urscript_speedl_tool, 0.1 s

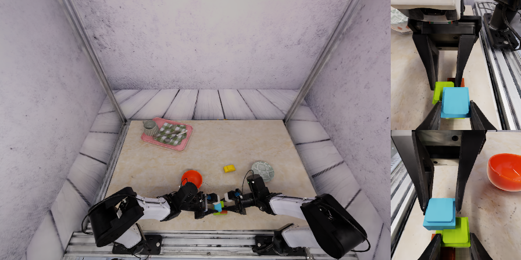R 132 838 250, -89 46 -3, -3 0 100, 30. L 84 820 232, 87 49 3, 4 0 -100, 31. Camera 895, 0 76 65, 100 0 0

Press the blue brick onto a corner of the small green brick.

speedl(in_tool([0.000, 0.000, 0.000, -0.08, 0.00, 0.04]), a=5) # right
rq_move(86) # right
speedl(in_tool([-0.009, -0.008, 0.002, 0.13, -0.05, 0.02]), a=5) # left
rq_move(114) # left
